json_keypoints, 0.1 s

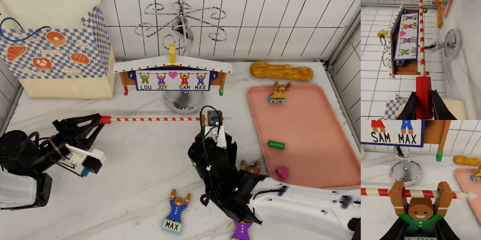R 356 -83 126, 93 -1 -37, 0 -100 5, 39. L 374 207 154, 67 -74 0, -4 -4 -100, 20. Camera 4 5 714, 56 -1 -83, -1 -100 1
{"right": {"points": [244.3, -81.0, 170.6, 355.5, -53.0, 124.6, 355.8, -112.2, 127.2]}, "left": {"points": [294.0, 295.6, 154.1, 373.6, 205.8, 134.1, 375.4, 207.3, 173.8]}}

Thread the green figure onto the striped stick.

{"right": {"points": [244.4, -65.4, 169.0, 355.7, -58.3, 123.5, 355.6, -78.2, 124.5]}, "left": {"points": [294.0, 295.5, 154.1, 374.0, 206.1, 143.9, 374.9, 206.9, 163.9]}}
